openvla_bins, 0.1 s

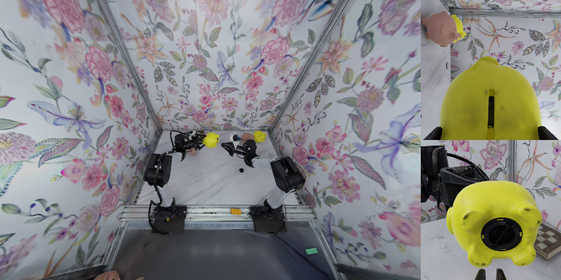R 90 36 834, -92 -28 26, 38 -65 66, 9. L -39 0 855, 93 -28 25, 0 -66 -75, 75. Camera 885, 0 -65 -76

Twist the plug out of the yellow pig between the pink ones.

126 127 128 127 127 128 22 128 128 128 128 128 128 97
